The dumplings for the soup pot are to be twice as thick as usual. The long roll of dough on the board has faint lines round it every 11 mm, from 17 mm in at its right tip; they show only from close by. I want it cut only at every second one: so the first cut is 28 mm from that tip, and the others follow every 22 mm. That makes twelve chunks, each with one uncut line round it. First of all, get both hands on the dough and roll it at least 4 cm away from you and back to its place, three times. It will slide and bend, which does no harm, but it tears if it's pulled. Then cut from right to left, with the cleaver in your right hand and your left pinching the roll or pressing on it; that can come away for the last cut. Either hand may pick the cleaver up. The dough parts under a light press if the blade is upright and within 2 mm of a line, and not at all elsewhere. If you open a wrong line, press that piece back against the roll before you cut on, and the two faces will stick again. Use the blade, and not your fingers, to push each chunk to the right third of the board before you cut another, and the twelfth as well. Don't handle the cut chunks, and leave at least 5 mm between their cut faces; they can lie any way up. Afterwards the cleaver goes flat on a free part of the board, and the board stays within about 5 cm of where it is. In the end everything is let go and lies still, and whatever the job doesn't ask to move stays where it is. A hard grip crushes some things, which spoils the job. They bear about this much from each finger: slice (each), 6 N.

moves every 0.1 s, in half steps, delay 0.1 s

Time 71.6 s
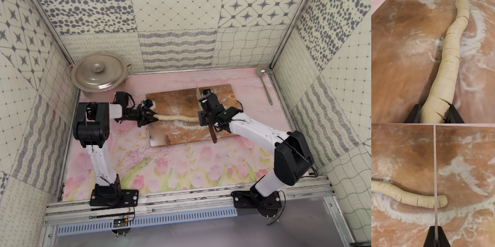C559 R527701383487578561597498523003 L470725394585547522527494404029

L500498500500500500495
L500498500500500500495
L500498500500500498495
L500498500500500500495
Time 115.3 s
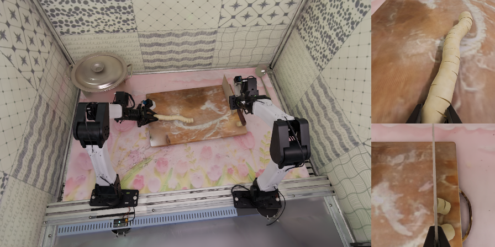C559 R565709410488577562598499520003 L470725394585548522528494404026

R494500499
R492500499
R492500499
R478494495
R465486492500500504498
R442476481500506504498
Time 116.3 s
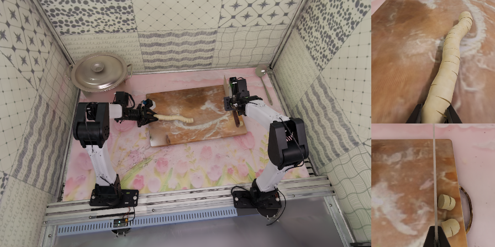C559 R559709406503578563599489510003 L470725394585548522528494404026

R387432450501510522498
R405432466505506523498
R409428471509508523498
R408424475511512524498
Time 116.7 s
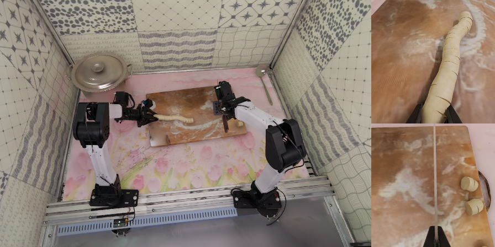C559 R547708398506581559599488506003 L470725394585548522528494404026

R396418473513514524498
R407420485515510524498
R409432485515512524498
R412448481509516521498
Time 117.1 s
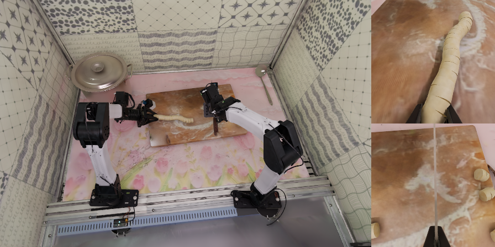C559 R536703393508579561599490501003 L470725394585548522528494404026

R402452476508518519498
R414452481508512519498
R414454475509514521498
R423460474508516519498
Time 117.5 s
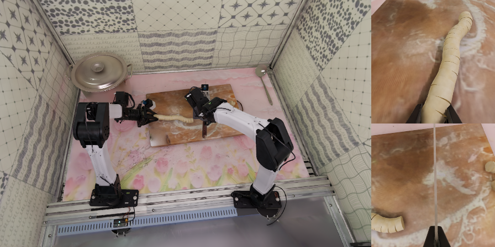C559 R525702389512578561599489495003 L470725394585548522528494404026

R420462476508516517498
R421468474508514517498
R431472473506512519498
R446472479506512517498
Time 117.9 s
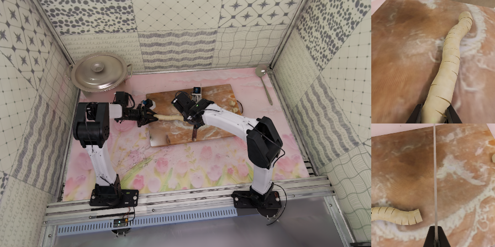C559 R516703386516577562599489488003 L470725394585548522528494404026

R455470486506510517498
R457470489506508517498
R459470491504504517498
R457470491504504517498
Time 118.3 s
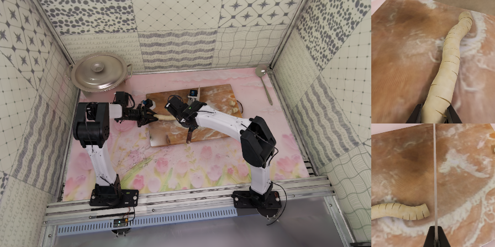C559 R513704384519576562598489483003 L470725394585548522528494404026

R461470493504502517498
R461472493504500517498
R463474493504500517498
R464474496504498515498
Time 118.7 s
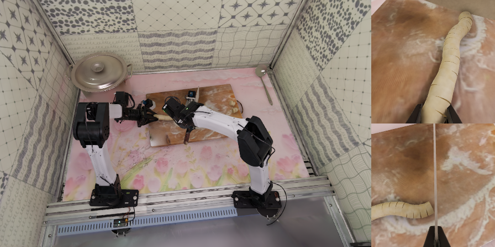C559 R512705384520576561598490481003 L470725394585548522528494404026

R464474498504498515498
R464470498504498517498
R466466498504498517498
R466464498504498517498
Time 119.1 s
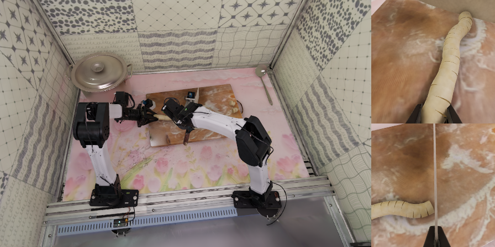C559 R512706383520577561598489481003 L470725394585548522528495404026

R466464498506498517498
R466464498504498517498
R470470498504498517498
R472474499504498515498
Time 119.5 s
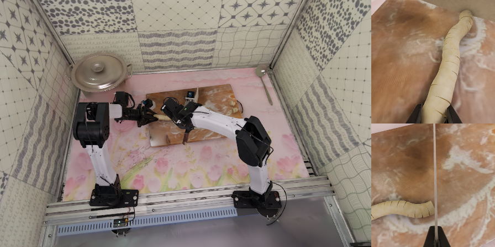C559 R510704383519576562598490481003 L470725394585548522528495404026

R476482499502498514498
R478484499503498512498
R480486502503498512498
R482488502503498512498
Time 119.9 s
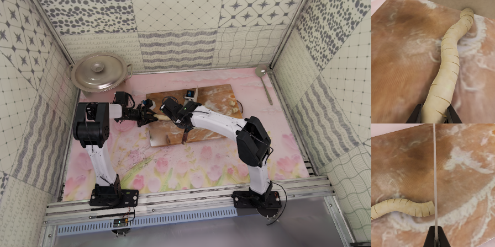C559 R510703383519576562598491481003 L469725394585548522528495404026

R484490502503498510498
R486490502503498510498
R486490502503498510498
R488490503501498508498
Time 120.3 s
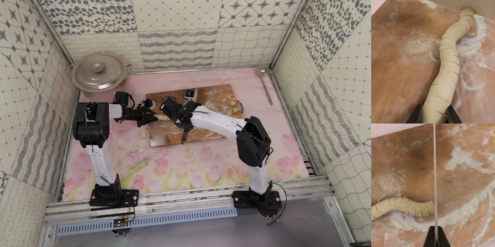C559 R509703383518576562598493481003 L469725394585548522528495404026

R490492501501498506498
R492496501
R494498501
R494500501
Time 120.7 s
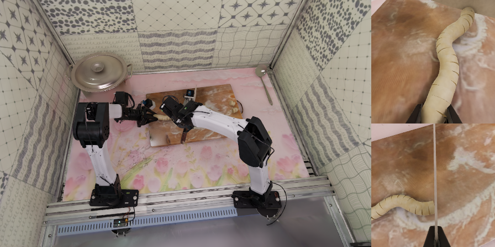C559 R508702383516576563598495481003 L469725394585548522528495404026

R496500501
hold
hold
hold
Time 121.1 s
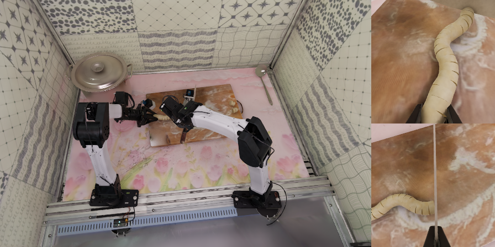C559 R508702383515576563598496481003 L469725394585548522528495404026

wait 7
R504506499
R508510499
R514512498
R521514494
R527510493
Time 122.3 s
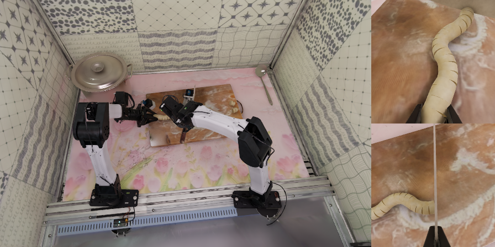C559 R508701383514576563598497482003 L469725394585548522528495404026

R533506494
R535496494
R537488494497502496498
R537488496497504494498
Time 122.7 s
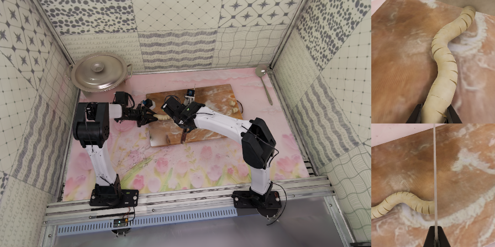C559 R507699383510576564599501484003 L469725394585548522528495404026

R539490497495504489498
R541498497496506485498
R543502497494506485498
R545506495494506483498
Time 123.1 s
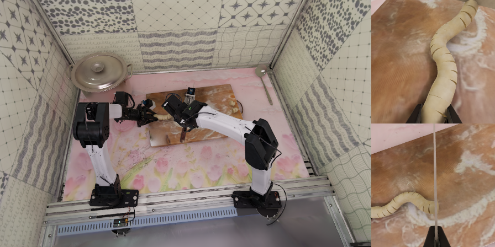C559 R506697383507575565599504484003 L469725394585548522528495404026

R547510496492506483498
R547512496492506481498
R547512494492506481498
R543512493492506483498
R541512491494504483498
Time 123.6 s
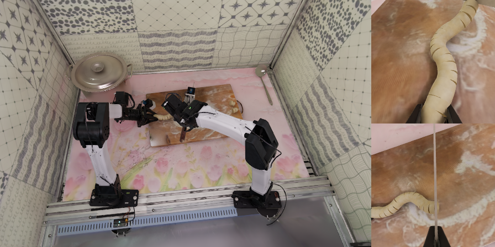C559 R507697383508576565599504484003 L470725394585548522528495404026

R535510492494504485498
R529508491496502487498 L496502501
R521508493497502490498 L496502501
R515506496499502492498 L496502501
